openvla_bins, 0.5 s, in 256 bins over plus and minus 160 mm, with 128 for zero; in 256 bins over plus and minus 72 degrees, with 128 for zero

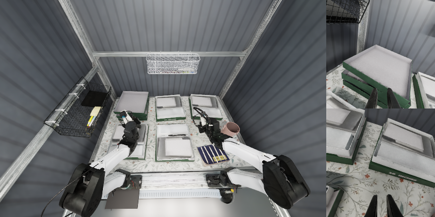R 296 105 779, 1 -31 95, 96 -27 -9, 12. L -234 46 715, -36 -66 66, 90 -44 5, 11. Camera 798, -1 -63 -78

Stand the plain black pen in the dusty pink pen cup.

38 144 105 93 126 67 33 138 156 115 99 131 92 33
